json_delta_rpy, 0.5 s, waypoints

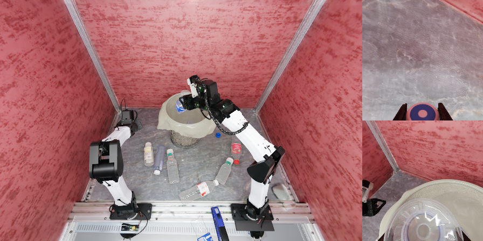R 443 33 388, 73 54 -42, 53 -83 -15, 57. L 472 353 112, 66 9 -75, 37 -90 22, 29. Camera -117 63 882, 64 -1 -77, 0 -100 1

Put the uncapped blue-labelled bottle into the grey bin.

{"right": {"position": {"x": 21.2, "y": -9.4, "z": -98.2}, "rotation": {"roll": -14.1, "pitch": 15.1, "yaw": 1.9}, "grip": 0.18}, "left": {"position": {"x": 51.6, "y": 0.7, "z": -22.5}, "rotation": {"roll": 17.0, "pitch": -13.8, "yaw": -15.1}, "grip": 0.00}}
